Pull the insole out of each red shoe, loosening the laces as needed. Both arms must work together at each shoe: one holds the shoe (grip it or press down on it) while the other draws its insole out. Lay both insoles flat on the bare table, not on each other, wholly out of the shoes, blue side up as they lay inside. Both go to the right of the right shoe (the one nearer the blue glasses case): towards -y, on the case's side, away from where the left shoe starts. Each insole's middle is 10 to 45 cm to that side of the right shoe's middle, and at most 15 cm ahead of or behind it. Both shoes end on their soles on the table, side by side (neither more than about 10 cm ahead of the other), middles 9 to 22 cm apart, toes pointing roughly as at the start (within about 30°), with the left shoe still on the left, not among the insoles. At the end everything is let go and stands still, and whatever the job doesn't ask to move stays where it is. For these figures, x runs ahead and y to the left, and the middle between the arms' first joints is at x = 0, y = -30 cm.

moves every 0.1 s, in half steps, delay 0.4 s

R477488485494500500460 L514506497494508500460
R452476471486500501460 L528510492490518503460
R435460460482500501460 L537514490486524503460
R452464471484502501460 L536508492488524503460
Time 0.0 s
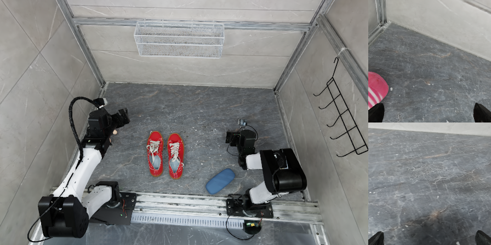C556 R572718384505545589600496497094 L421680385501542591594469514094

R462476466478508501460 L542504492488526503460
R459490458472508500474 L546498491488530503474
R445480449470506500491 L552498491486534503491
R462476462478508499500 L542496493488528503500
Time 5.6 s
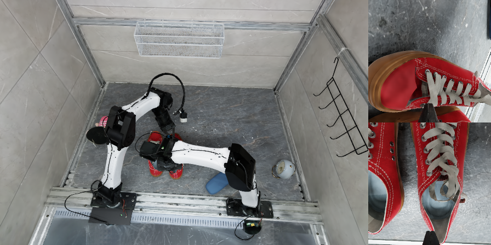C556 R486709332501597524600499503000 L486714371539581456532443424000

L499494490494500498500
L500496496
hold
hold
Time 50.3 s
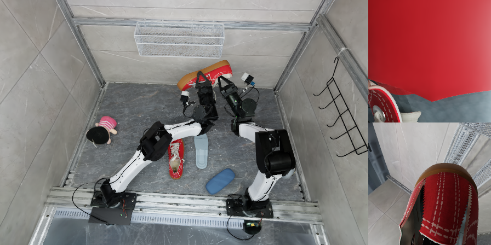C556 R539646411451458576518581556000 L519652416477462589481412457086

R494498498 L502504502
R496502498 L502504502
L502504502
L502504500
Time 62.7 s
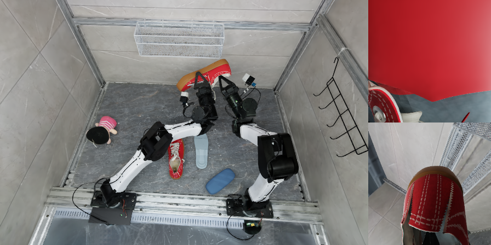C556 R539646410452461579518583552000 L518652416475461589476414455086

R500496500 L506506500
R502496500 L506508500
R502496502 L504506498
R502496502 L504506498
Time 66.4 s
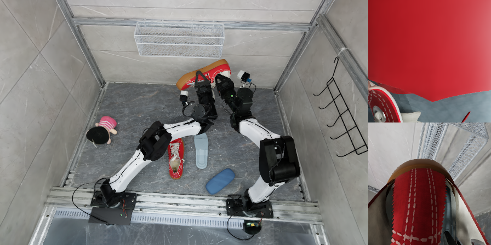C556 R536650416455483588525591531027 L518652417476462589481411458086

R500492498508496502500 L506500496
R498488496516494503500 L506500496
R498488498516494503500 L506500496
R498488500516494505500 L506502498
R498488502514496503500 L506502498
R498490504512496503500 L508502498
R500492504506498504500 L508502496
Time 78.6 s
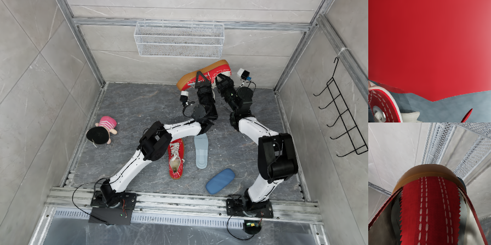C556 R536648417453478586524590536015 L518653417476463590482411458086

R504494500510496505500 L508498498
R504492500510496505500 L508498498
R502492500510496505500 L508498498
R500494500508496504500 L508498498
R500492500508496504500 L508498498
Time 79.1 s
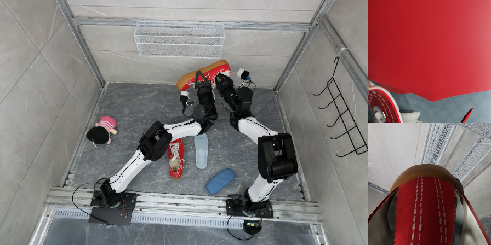C556 R535648417453477585524589537020 L518652417475463590481411458086

R502494500506496504500 L508498498
R502494500506496504500 L508498498
R502494500506496504500 L508498498
R502494500506496504500 L508498498
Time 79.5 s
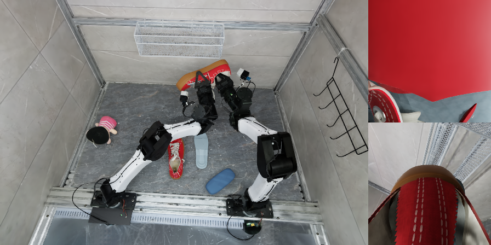C556 R535648418453476585524589538020 L517652417475463589481411458086

R502494500506496504500 L508498498
R502494500506496504500 L508498498
R502494500506496504500 L508498498
R502494500506496504500 L508498496
R502498500502498504500 L508498498
R502500500500498502500 L508498498
R502504502498500502485 L508498498
R502506502494500502485 L508498496
R504510502494500500493 L506496496
R502508500 L502492498
R500500496 L496494506
R498498494 L496494506
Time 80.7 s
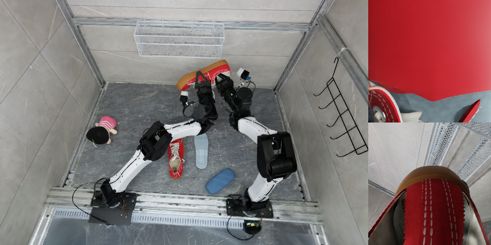C556 R536648418454476585524589538002 L518653417476463590482411458086

R498498494502494502500 L496494506
R498498494502494502500 L496494506
R498498494502494502500 L496494506
R498498494 L496496506
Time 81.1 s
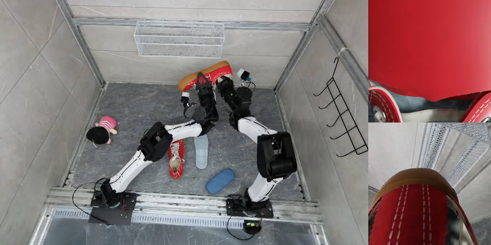C556 R536650419455479587525590535001 L519653416477463590480411458086

R498498494 L496496504
R496498494 L494496504
R496498494 L494498502
R496498496 L494498502
R496500496 L494498502
R498502498 L494498502
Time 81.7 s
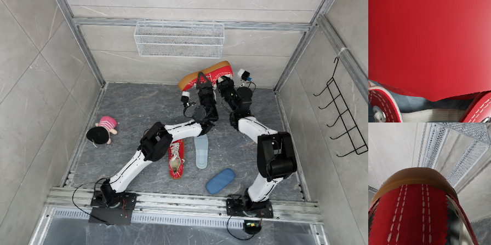C556 R537649419455479587524591535001 L520653416478462590481412457086

L494498502
R500504500 L494498502
R500506500 L496498500
R500506500
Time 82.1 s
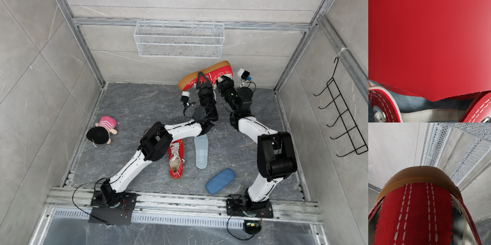C556 R536649418454477586523590537001 L520653416478462590481412457086

R500506500
R500504502 L496498500
L496498500
L496498500
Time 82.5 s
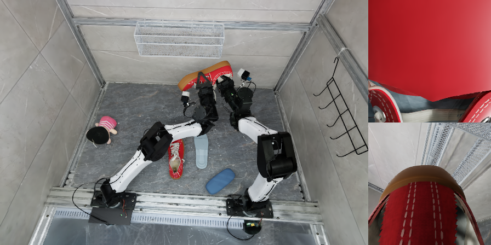C556 R536649418454477585523590537001 L520653416478462590481411458086

L496498500
L496498498
L496498498
hold
L496498500
L496498500
R502502492502500500496
R503502484506498500500
R505500476510498501500
R504488470516496501500
R504478474518496501500 L498496498
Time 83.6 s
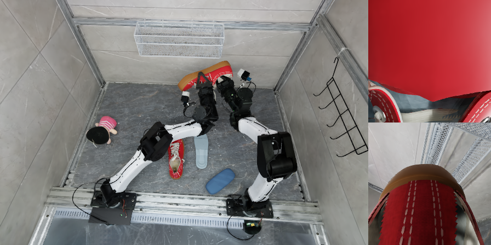C556 R536649418454477586523590537000 L520653416478462590481411458086

R504468474522496501500 L500496498
R506466474524498501500 L500496498
R508468473524498501500 L498496500
R508470473524498499500 L498496500
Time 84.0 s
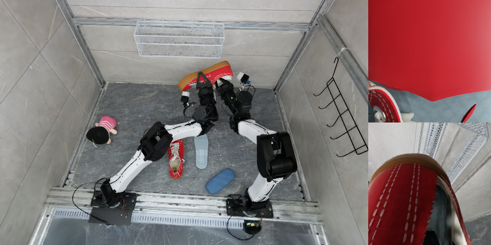C556 R536652415452476584523589539000 L519653416477462590482411458086

R508470473524498499500 L498496500
R506470474524498499500 L500496498
R505474478520498499500
R505478484516500499500
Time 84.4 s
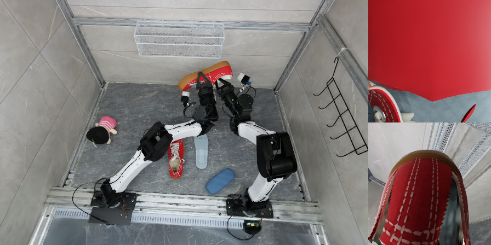C556 R536651413451470582522587544000 L519653416477462590482411458086

R505482488512500499500
R505486490510500499500
R504486492510500499500
R506488492508500500500
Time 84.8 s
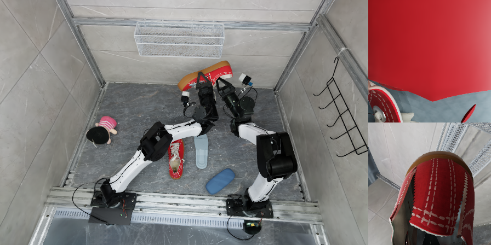C556 R537649411450466580521584550000 L519653416477462590481411458086

R504490494506500500500
R504492496
R502494498
R500496498
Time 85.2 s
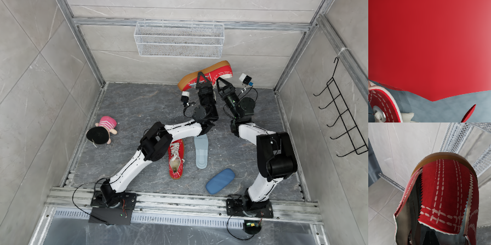C556 R537648410450464579521583552000 L519653416477462590481411458086

hold
hold
hold
R494492504508500500500
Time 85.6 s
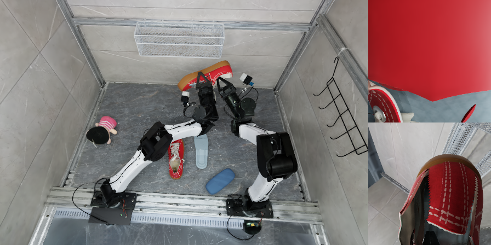C556 R537647410450463578522582553000 L519653416477462590481411458086

R489486511514498499500
R485482517514498499500
R481478523514498501500
R481470523512498501500
R481468525510498501500
R481480523502498500500
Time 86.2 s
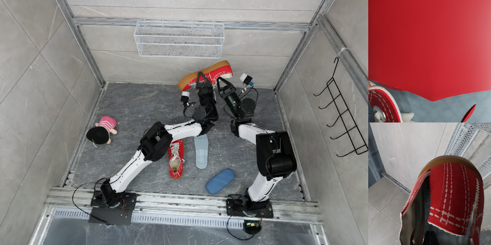C556 R537648411450461577522580555000 L519652416477462590481412458086

R483492519496500498500
R485504517490500499500
R487512517486502497500
R489512517486502497500
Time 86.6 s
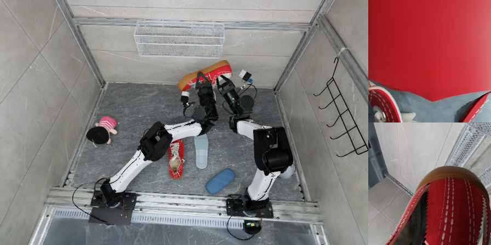C556 R536644415450457575522578559000 L519653416477462590481412458086

R491514515484502497500 L504498498
R491514513482502497500 L504498498
R493516512482502497500 L504496496
R496518508480504497500 L504496496
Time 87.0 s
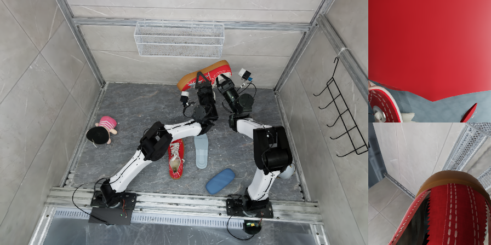C556 R536645416450459576523578557000 L518653417476463590481411458086

R498520506480504497500 L504496496
R502522504480504497500 L504496496
R504526502480506497500 L504496498
R508528500478506497500 L502496498
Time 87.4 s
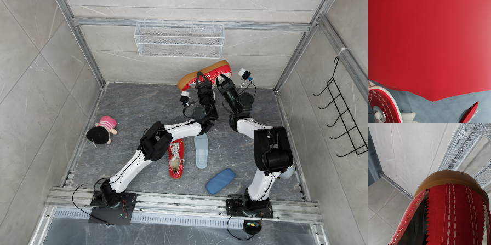C556 R536646416451462578524580555000 L518653417476463590482411459086

R508530500478506497500 L500496498
R506528502480504497500 L500496500
R500526504484502497500
R500526506486502497500
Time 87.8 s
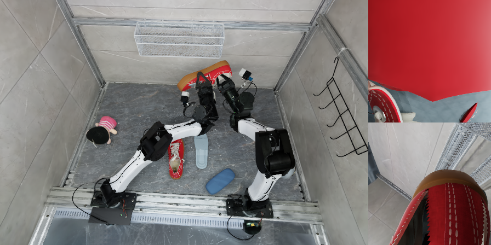C556 R537646415451465580526582551000 L519653416477463590481411459086

R498526506486502497500
R498524506486502499500
R500524506486502499500
R498524506488502499500
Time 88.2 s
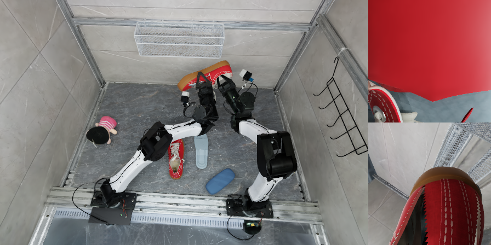C556 R537646415452467581526583549000 L519653416477462590481411458086

R500524508488502499500
R498520508492502498500
R500510504
R498494500
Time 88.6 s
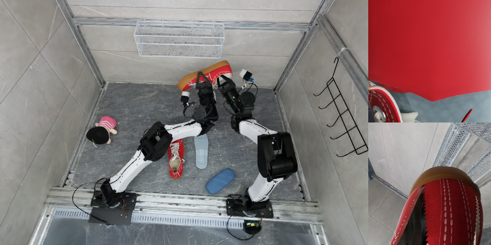C556 R537647415452469582527584547000 L519653416477462590481411458086

R500490498 L498502502
R500490498
R500488498
R498490498
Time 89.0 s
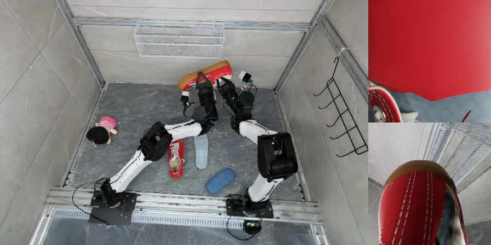C556 R538651416453475585528586542000 L519652416477462590481412457086

R498490498 L498502502
R498490498
R500492498
R500494500
R500496500
hold
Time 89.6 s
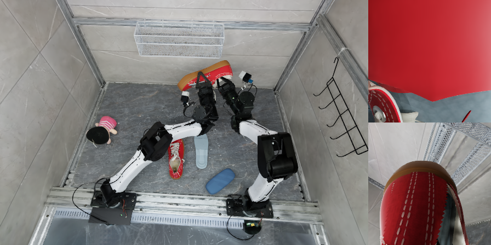C556 R538650416453474584528586542000 L519652416477462590481412457086

hold
hold
hold
R496498498492498504500
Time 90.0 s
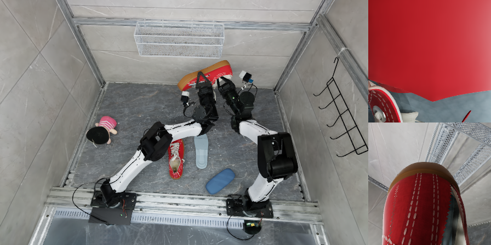C556 R538649415453473584528586543000 L519652416477462590480412457086

R494496494487498511500
R494496494485498511520
R492494492485498509520
R492490492488498507515
R492490494488498505500 L498498496
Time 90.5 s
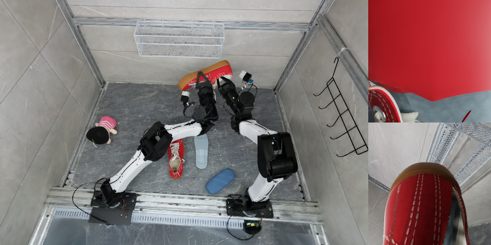C556 R538650415453473584527586543000 L519652416477462590481412457086

R490488497490498505500
R488488499490500503500
R488486503492500502500 L500498496
R488484503492500502500 L502498496
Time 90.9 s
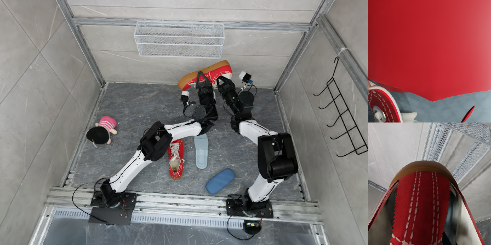C556 R538650416454476585525588539019 L519653417477462590482411458086

R490488503492500502500 L504498496
R494490504490502503500 L506498494
R496494504490502501500 L508498494
R498496504488504501500 L508498494
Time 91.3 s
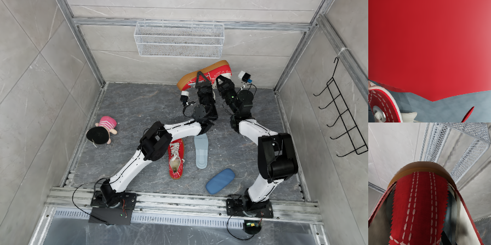C556 R537650416454478586525589537019 L518653417476463590482411458086

R500498504488504501500 L510498493
R502502504486506501500 L512498493
R502500504488504501500 L510496493
R502500502490504501500 L510498493
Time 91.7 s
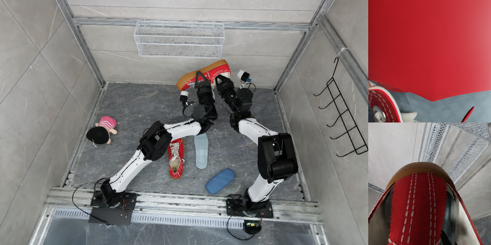C556 R536650417454480586526590535019 L517653417475463590482411458086

R502500502492504500500 L510498493
R502500502492504500500 L510498493
R502500502492504500500 L510498493
R502500502492504500500 L510498493
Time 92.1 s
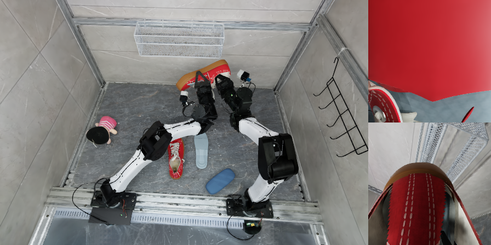C556 R536651417454482587526591533019 L517653417475463590482411458086

L510498493
L508498494
L508498496
L508498496
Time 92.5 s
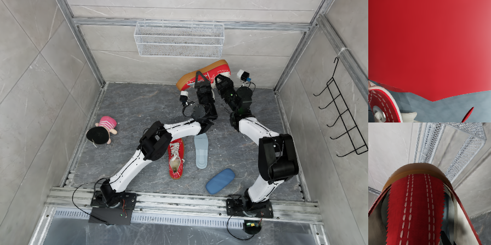C556 R536651418455484588526592530019 L517653417475463590482411458086

L508498496
L508498496
R498494496506498502500 L506498496
R498492494508496504500 L508498496
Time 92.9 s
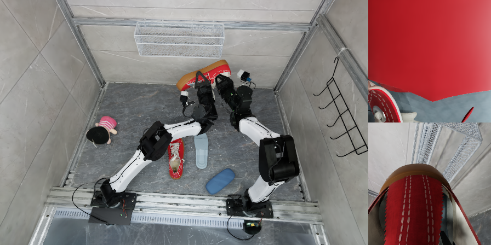C556 R536651418456486589527592528019 L518653417475463590482411458086

R496488492512494503500 L508498496
R495486490516494505500 L506498496
R493486490516494505500 L506498498
R493492490516492503500
R492496494512494503500 L502502504
R490498497510494503500 L502504504
R490498499510494501500 L502504504
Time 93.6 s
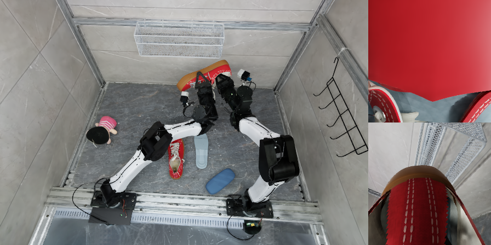C556 R536649417456482588526591531019 L518652416476463589480412458086

R488498501510494501500 L502504504
R488498501508494502500 L502504504
R488498499508494502500 L502504504
R488498499508494502500 L502504504
